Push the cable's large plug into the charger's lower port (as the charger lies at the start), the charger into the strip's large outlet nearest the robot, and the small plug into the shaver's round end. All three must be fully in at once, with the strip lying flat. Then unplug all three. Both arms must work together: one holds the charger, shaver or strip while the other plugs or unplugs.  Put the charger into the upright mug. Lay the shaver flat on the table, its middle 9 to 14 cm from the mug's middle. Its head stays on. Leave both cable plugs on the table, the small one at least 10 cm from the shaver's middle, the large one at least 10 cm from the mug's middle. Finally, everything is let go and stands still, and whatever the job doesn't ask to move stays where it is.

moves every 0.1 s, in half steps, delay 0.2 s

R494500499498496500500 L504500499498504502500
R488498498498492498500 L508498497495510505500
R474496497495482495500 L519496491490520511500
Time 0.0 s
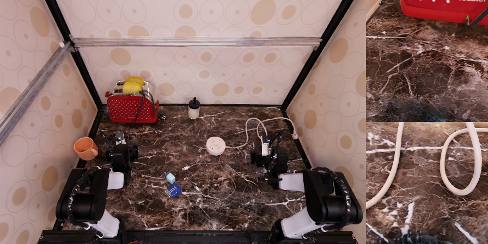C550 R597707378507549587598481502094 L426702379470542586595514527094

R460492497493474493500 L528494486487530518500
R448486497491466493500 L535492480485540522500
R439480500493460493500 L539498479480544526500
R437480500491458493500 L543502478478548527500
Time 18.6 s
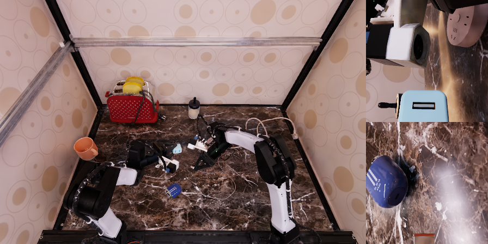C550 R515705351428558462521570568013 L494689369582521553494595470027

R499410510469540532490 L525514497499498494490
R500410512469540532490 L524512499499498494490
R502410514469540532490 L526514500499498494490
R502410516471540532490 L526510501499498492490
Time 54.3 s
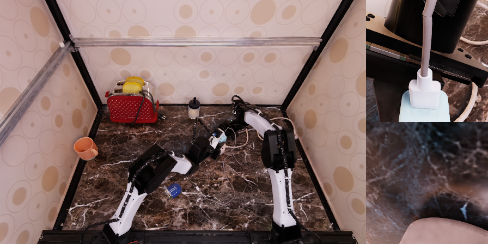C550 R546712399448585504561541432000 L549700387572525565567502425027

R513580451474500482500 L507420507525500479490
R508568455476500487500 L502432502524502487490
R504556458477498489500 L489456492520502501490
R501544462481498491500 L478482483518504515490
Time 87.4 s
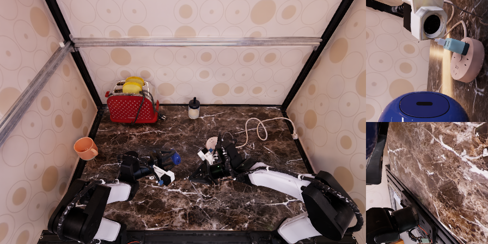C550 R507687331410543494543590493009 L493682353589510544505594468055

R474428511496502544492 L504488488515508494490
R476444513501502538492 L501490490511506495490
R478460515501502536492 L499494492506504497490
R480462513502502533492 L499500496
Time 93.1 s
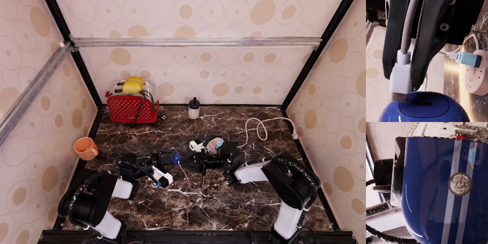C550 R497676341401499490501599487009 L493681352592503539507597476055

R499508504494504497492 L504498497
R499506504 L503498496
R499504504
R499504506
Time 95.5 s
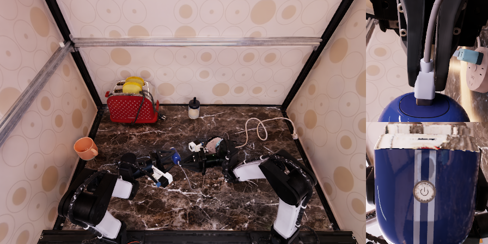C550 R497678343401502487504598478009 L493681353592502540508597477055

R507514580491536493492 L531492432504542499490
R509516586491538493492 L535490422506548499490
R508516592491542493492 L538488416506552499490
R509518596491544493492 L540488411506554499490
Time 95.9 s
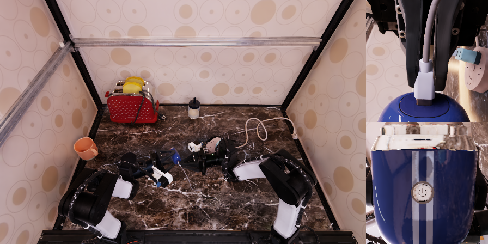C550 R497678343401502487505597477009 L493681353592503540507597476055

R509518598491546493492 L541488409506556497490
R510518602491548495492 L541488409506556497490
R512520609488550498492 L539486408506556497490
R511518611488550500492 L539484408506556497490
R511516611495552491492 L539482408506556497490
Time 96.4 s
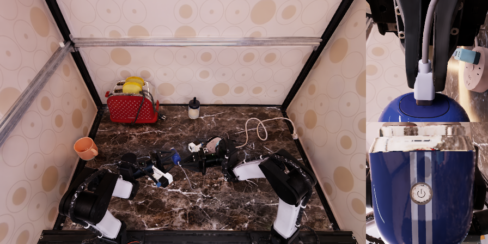C550 R497679343401502487506597475009 L493682353592503540507597476055

R514514609500556482492 L541482409508556497490
R514516609498554486492 L541482407508556497490
R514514609495554491492 L541482407508556497490
R511516611497552494492 L539482408508554497490
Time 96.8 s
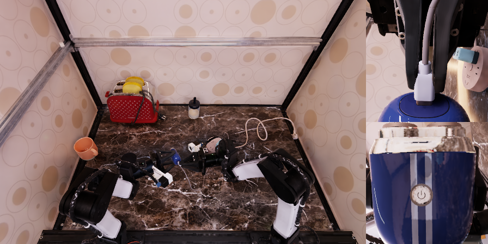C550 R497679343401503487507596474009 L493682353592503539507597475055

R511516611497552494492 L539482408508554497490
R512514609497552494492 L539482408508554497490
R512514609497552494492 L539482408508554497490
R512514609497552494492 L536482410508554497490
R512514609497552494492 L536482410508554497490
R512514609497552494492 L536482410508554497490
R512514607497552496492 L536482410508554497490
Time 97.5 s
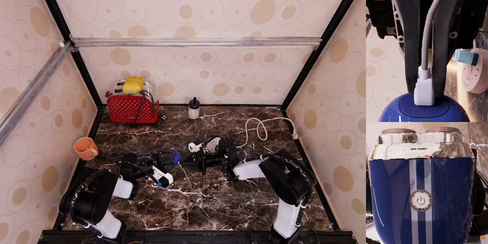C550 R497679343401503487507596474009 L493682352592503539507597475055

R512514594498544498492 L530486425506546497490
R509512582498536500492 L526490441504536499490
R507512570500528502492 L520494454502528498490
R506512557499522504492 L516498468500520500490
R508514572496530499492 L525496449502532498490
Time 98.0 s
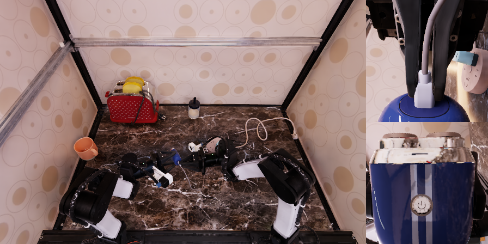C550 R497680344401502487505597475009 L493682352592504539507597475055

R513516584494538497492 L531492432502542498490
R514516591495540495492 L534488424504546497490
R515516599495546495492 L536486414504552497490
R516518605495548495492 L539486406504556497490
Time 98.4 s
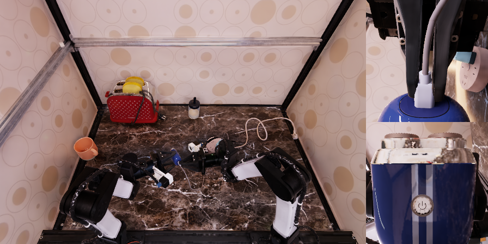C550 R497680344401501487504597475009 L493683353592504540506596475055

R518520609493552495492 L542486401506558497490
R517520615493554495492 L542484397506562497490
R518522619493556493492 L545484391507566495490
R520522624493558493492 L545484387507568495490
R518522621486554500492 L545484387507568495490
R518520621479552505492 L545482387507568495490
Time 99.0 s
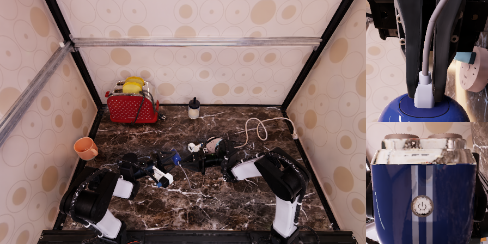C550 R497681344401501487504597475009 L493683353592504540506596474055

R518518621486554498492 L545480387509568495490
R518514619495558489492 L546476385509568495490
R520512620504562482492 L546476385509568495490
R520514620511566475492 L546476385509568495490
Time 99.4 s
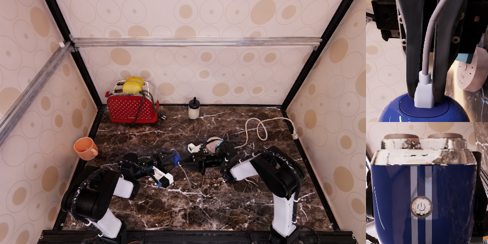C550 R497681344401498486502596473009 L493684353592505540506596473055

R520514622502562484492 L543476387509568495490
R518516623495560495492 L543476387509566495490
R516516623492558499492 L542476387509566495490
R516516623494558497492 L541476389509566495490
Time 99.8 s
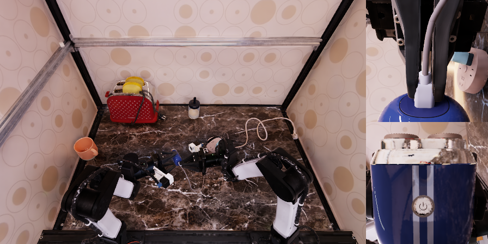C550 R497681344401503487506597475009 L494684353592505539506596474055

R516514621494560497492 L542476387509566495490
R516514621495560495492 L543476387509566495490
R516514621495560495492 L543476387509566495490
R518514621495560495492 L543476387509566495490
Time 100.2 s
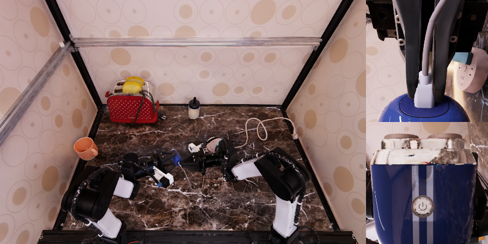C550 R497681344401502487505596474009 L494684353592505539506596473055

R518514621495560495492 L543476387509566495490
R516514621495560495492 L543476387509566495490
R515512601497550496492 L535480406509556495490
R511510582497540496492 L529484423506544497490
R508508562498530498492 L522488442504534497490
R507506541498520498492 L516492460502524498490
R503504523498510498492 L509494477502514498490
R502502502500502500492 L503498496500502500490
R503492474504490503492 L494500513500494500490
R505484446506480503492 L486502528500486500490
R507478430507472505492 L480504542500480500490
R508472424509466505492 L468502556500470502490
R507468418511460508492 L456502569498460502490
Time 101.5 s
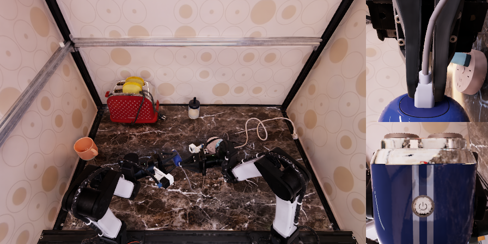C550 R498682343401502487505596473009 L495685352593505537505596473055

R507468420513460508492 L454502571498458502490
R508466410513454508492 L447504580496452503490
R509466404513450508492 L442506587496448503490
R510464398513448510492 L437510592494444503490
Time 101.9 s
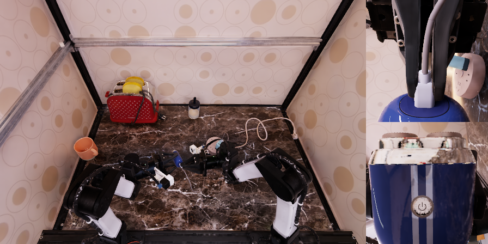C550 R499682343401502488505596474009 L495685351593505536505596473055

R510464394513446510492 L435510596494442503490
R509462390509446505492 L435510596494442503490
R510462384506444501492 L435510596494442503490
R507462386506444501492 L435510594494442503490
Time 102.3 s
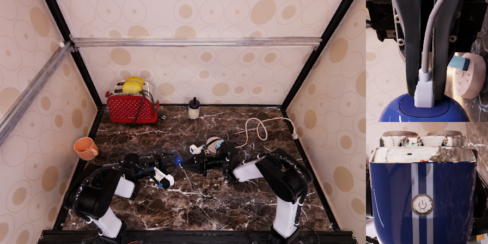C550 R499682343401502488506596474009 L495685351593505536505596473055

R511466388515440512492 L433512596493442505490
R513472391523434525492 L432514598491440505490
R511470390517436521492 L432516598491440505490
R509468388515440512492 L433516596491440505490
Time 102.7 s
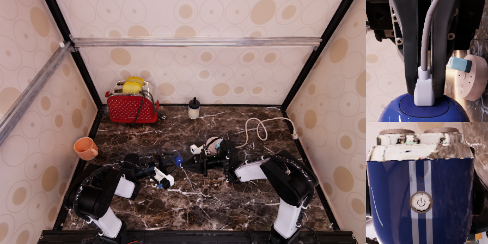C550 R499681342401503488506596474009 L495684351593504536506597475055

R511466386511442506492 L433514594491442505490
R511468388511442506492 L433514594491442505490
R509468388513442508492 L433514596491442505490
R509468388513442508492 L433514596491442505490
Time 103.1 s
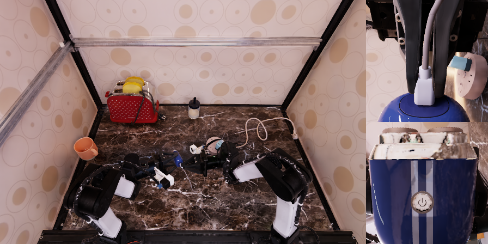C550 R499681342401501487505597474009 L495684351593504536506596474055

R509468388513442508492 L433514596491442505490
R509468388513442508492 L433514596491442505490
R509468388513442508492 L433514596491442505490
R509468388513442508492 L433514596491442505490
R508470396511450506492 L444512583494450503490
R507472404511460506492 L454510571496458503490
R506474412509470505492 L466508560498466502490
R504478424507478505492 L473506551498472502490
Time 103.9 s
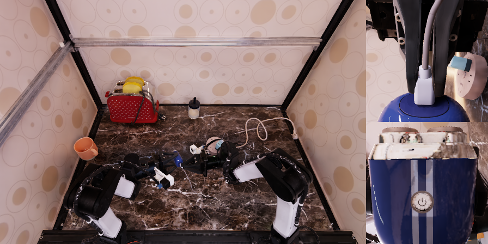C550 R499681342401502487505597475009 L496684351593504535505596474055

R504474414509468505492 L458508571498460502490
R503470406513458508492 L444508585496450503490
R502470407513454508492 L442508589496448503490
R503470400513450508492 L434512598494442503490
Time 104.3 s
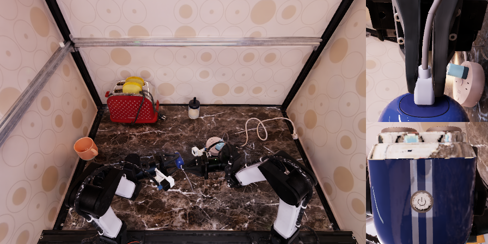C550 R500682340400502491505597474009 L497685350594504533505597475055

R505468392513446508492 L430514604493438505490
R507468388513442508492 L425514609493434505490
R508468384511440510492 L422516615491430505490
R508468382511440510492 L420516614491430505490
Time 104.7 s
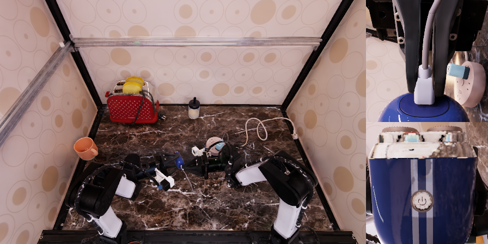C550 R500682340400503491505597475009 L497685350594504533505597475055

R504466383515444506492 L420516614491430505490
R502468383520450505492 L422516615491430505490
R506468384511440510492 L422516615491430505490
R509472390502432516492 L425516609491434505490
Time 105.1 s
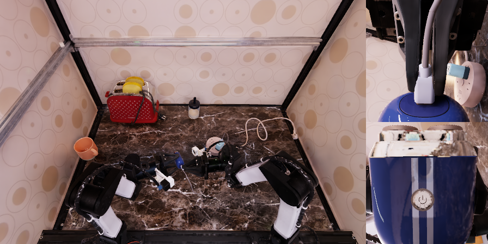C550 R500681339401504490506597477009 L496685351594504535505597475055

R512482443501458510492 L451516564492458503490
R510484473505480505492 L469516538492474503490
R509472481511490506492 L481512522494484501490
R506470485513492506492 L488504513498492502490
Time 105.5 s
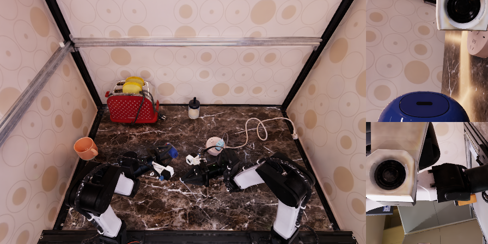C550 R500681326405500468508597476009 L488686363582507557510596474055

R506476487511492506492 L495498505
R506482487508492503492 L500496500
R506482487507492505492 L502494498
R506480487507492505492 L503494496
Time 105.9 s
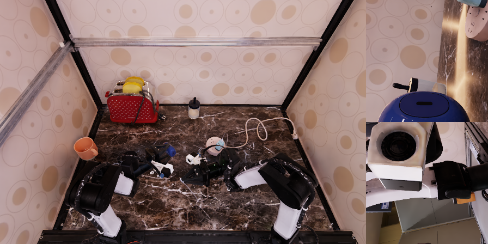C550 R500680326405500468508597478009 L486688365579509561510596473055

R504480488507492505492 L503494496
R503484490505494505492 L502494498
R501492494 L502494498
L502494498
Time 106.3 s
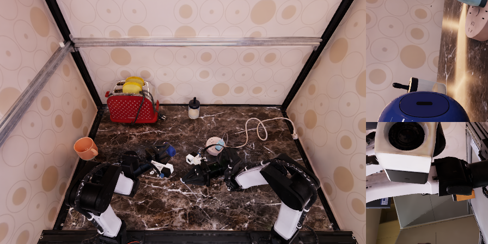C550 R500678325406500465507598481009 L486688365579509561510596473055

L502494498
L502496498
L502496498
L502496498
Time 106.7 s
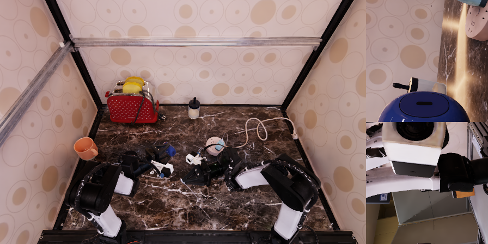C550 R501677324407499464506598482009 L486688365579509561510596473055

L500496498
R499502504 L500496498
R499502504 L500496498
R500504502 L500496500
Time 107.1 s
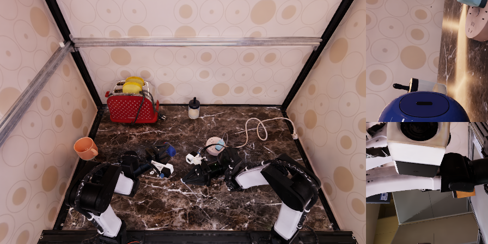C550 R501677324407499464506598482009 L486688365579509560510596473055

R498502502 L500496500
hold
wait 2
R500504502
R500504500
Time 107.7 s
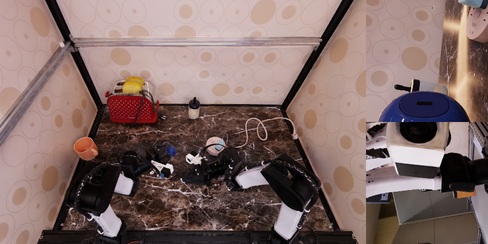C550 R501677324407499464506598482009 L486687365579508560510596474055

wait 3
R502506500503500494492 L492502503494496501490
R504510501507500491492 L483506506490494503490
R508518503517500482492 L462514513479488509490
R512516504525500477492 L445528519466484516490
R518522504530502470492 L435540521455482520490
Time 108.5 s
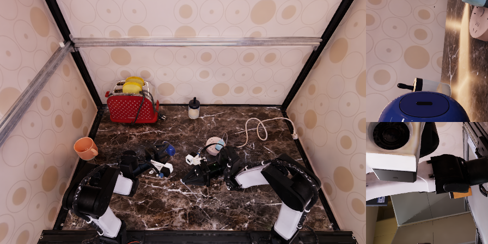C550 R500680325407504464511598482009 L484685366578509562510596473055

R524540503531502462492 L431552519447480521490
R529558498528502455492 L430570513439480522490
R533564494528502453492 L428580508432480523490
R537560493530502454492 L427578504432478523490
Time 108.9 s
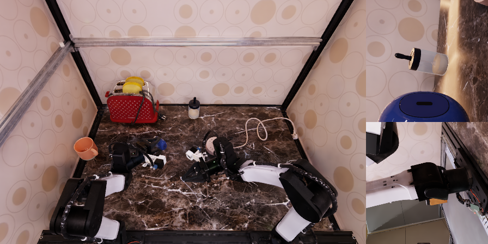C550 R500681327408521467523597499009 L473684372569524568506592462055

R535550493534500454492 L427572502434478523490
R533540494536498456492 L426570498434478523490
R531536496536498456492 L424570496434478523490
R531534494536498458492 L424574494435478521490
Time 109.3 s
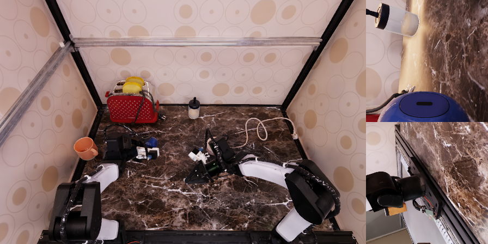C550 R504689329415545473544589511009 L462688377557546568503581442055

R531534496536498458492 L425578490433478521490
R530532500536498458492 L425576486433478521490
R530528504538498459492 L425568486433478521490
R529526506538500459492 L423564486435478521490
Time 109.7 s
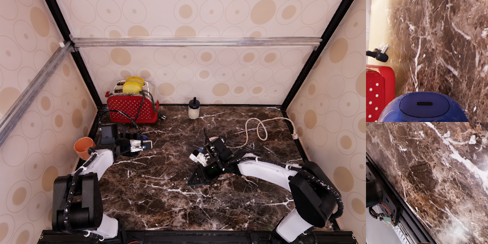C550 R507696328426565481561576524009 L450692381543567561503566425055

R531526508538500459492 L424564482435478521490
R531524510538500459492 L424564478435478521490
R531522512538502459492 L427564476433478519490
R533522512538502459492 L427560474433476519490
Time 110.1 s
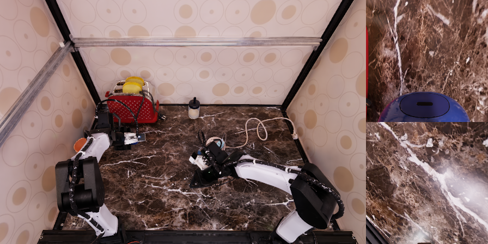C550 R510702329441580492574557536009 L437696386529583548507549413055

R532524514538502459492 L425558472433476519490
R534524515538502459492 L426556468431476519490
R534526517538502457492 L426554464431474519490
R534528517536502456492 L431556460433474517490
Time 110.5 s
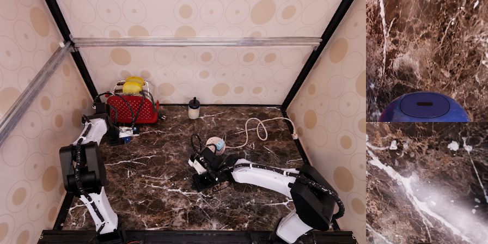C550 R512706330456590507582537544009 L425700391515594532512530405055

R534534517536502454492 L438558453433476515490
R534538517530504460492 L453566445442480510490
R530534516527504467492 L466568441451486507490
R528526514519504476492 L482562437459490503490
